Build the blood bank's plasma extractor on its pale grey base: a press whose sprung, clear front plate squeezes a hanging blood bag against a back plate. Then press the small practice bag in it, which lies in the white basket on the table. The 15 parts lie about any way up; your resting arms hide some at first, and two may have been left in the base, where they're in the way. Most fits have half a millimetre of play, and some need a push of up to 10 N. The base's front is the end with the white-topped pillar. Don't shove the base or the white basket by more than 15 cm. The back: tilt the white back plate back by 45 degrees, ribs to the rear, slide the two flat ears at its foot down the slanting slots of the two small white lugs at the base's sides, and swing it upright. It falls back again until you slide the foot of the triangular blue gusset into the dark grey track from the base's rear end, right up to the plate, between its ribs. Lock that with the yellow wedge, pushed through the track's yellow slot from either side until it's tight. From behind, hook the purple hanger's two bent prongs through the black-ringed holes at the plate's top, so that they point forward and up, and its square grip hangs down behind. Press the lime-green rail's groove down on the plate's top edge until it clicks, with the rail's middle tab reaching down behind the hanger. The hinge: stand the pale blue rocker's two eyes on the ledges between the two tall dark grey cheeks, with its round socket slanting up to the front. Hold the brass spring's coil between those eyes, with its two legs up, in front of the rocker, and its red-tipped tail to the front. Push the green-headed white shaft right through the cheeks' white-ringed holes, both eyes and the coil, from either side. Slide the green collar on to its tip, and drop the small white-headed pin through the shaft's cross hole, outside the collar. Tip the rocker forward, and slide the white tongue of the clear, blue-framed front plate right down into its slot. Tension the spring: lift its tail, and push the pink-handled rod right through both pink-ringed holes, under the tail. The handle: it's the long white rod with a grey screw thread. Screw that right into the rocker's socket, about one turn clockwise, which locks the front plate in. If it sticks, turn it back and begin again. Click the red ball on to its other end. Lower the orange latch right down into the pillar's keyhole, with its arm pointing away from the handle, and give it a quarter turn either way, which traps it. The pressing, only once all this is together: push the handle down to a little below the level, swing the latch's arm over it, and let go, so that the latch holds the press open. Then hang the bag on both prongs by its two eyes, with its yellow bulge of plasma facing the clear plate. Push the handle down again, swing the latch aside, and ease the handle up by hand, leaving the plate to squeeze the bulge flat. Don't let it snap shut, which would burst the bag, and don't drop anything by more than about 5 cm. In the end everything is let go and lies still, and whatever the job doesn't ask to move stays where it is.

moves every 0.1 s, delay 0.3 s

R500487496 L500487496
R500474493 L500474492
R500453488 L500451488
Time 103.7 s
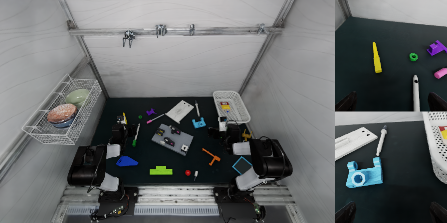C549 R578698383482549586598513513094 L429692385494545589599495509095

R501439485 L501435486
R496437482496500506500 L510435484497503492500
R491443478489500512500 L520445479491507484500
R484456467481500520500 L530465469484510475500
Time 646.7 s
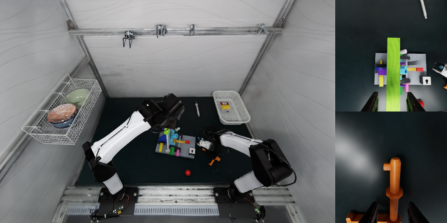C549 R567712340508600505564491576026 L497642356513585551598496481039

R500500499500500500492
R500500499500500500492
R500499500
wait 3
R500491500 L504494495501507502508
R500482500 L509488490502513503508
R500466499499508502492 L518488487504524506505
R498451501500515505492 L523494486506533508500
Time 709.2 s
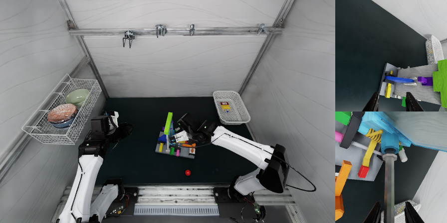C549 R526669356492583555470445578029 L449652354541557571579439503036

R511472483
R512483490
R512494495
R510496497
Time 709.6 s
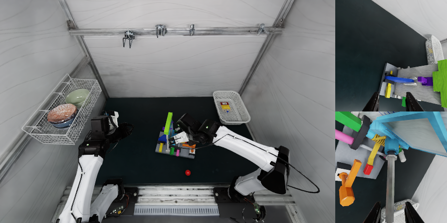C549 R525662351490583554469446578029 L449652354541557571579439503036

R508495498
R507495499
R505494499
R504495500
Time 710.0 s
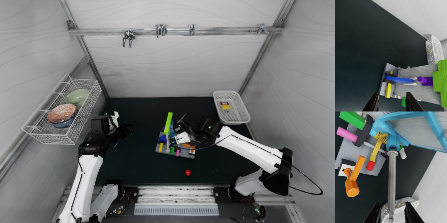C549 R526660349492584554469446578029 L449652354541557571579439503036

R502496500
R500498501
hold
hold
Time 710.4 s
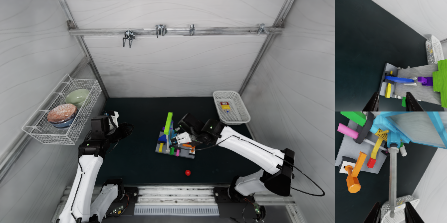C549 R528660348493584554469446578029 L449652354541557571579439503036

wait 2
R505493497495498501505
R510486493490495502505
R517488492482489506500
R521496491475483509500
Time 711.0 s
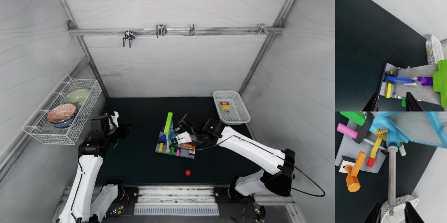C549 R528659348493583555469446578029 L449652354541557571579439503036

R520505489473478515500
R512507487475474521500
R503506486481472527500
R498504487486472531500
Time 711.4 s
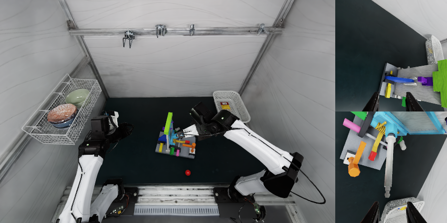C549 R535654351485589543472454584033 L449652354541557571579439503036

R495505489493473533500
R492503494499476536500
R488503497505479534500
R485501500508482532500
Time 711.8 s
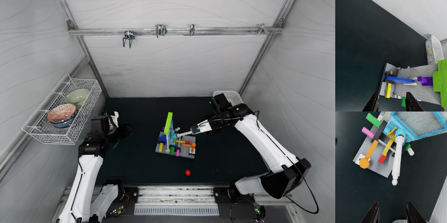C549 R542655351463589526469462587033 L449652354541557571579439503036

R481500500509485525500
R479501500507489519500
R482498498505492513500
R487497497503494509500
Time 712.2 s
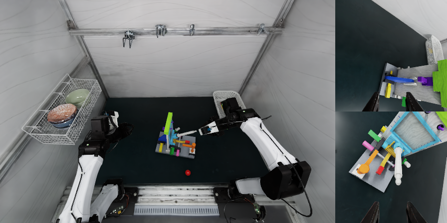C549 R544659352435574518469452582033 L449652354541557571579439503036

R491497496501495507500
R493499494500496506500
R493500493499496505500
R494501493499496505500
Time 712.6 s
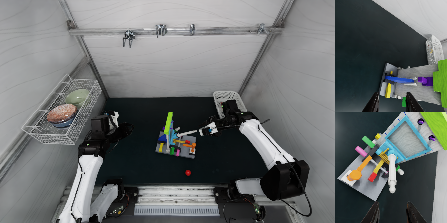C549 R541659354428566519470445578033 L449652354541557571579439503036

R495501494498497504500
R496500495499497503500
R498500497
hold
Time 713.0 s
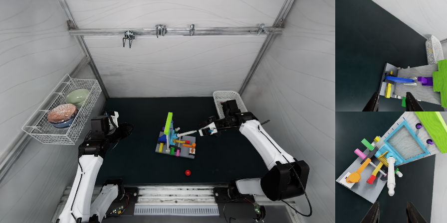C549 R540659353426564518470444577033 L449652354541557571579439503036

hold
hold
hold
R495507503498502499500
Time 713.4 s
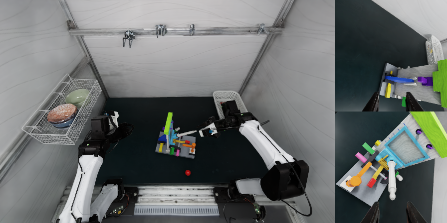C549 R539659352424562516470443577033 L449652354541557571579439503036

R490512505496503499500
R485515506496503499500
R486516508497503499500
R488516511498504498500
R492514511499504498500
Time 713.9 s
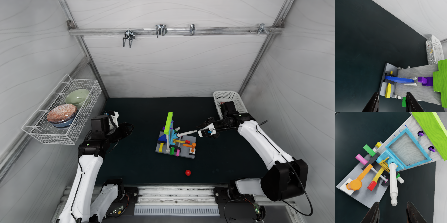C549 R537660351423562515470444577033 L449652354541557571579439503036

R494512511500504497500
R495511510500504497500
R495511510499504497500
R495512509499504497500
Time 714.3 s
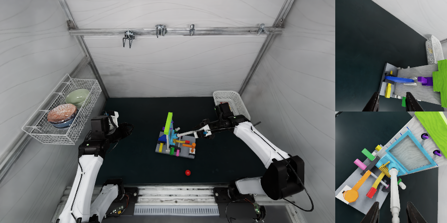C549 R533663352422561514470445578033 L449652354541557571579439503036

R495512509499504497500
R496511509499503497500
R498509509500503497500
R500508508500503497500
